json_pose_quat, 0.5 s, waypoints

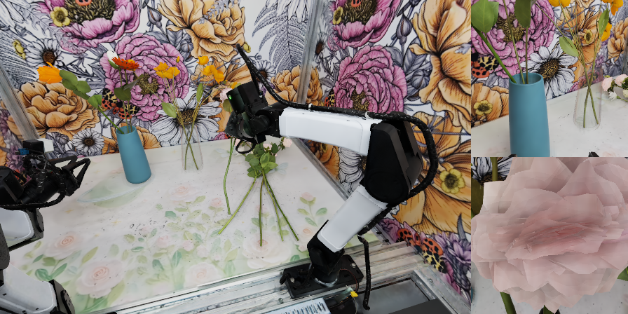R 372 -173 266, 86 -4 -51, -27 -88 -39, 3. L 341 285 244, 82 -57 6, -57 -82 0, 45. Camera -284 7 633, 80 -20 -57, -25 -97 0
{"right": {"position": [0.372, -0.173, 0.266], "rotation": [0.105, -0.840, 0.220, -0.484], "gripper": 0.003}, "left": {"position": [0.341, 0.285, 0.244], "rotation": [0.219, 0.653, -0.204, 0.696], "gripper": 0.045}}

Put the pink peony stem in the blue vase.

{"right": {"position": [0.401, -0.104, 0.343], "rotation": [0.200, -0.765, 0.145, -0.595], "gripper": 0.000}, "left": {"position": [0.338, 0.286, 0.244], "rotation": [0.220, 0.653, -0.201, 0.696], "gripper": 0.046}}
